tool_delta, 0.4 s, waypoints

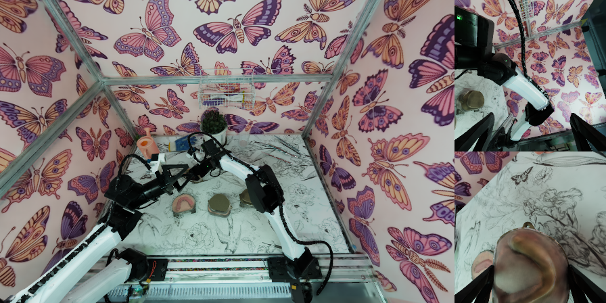R -184 717 449, -76 65 0, 37 43 82, 89. L -144 476 301, 86 -6 50, 7 -97 -24, 95. Camera 798, -1 77 64, 100 1 0

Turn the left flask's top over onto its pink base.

R528481472506512502472 L500500500500500500500
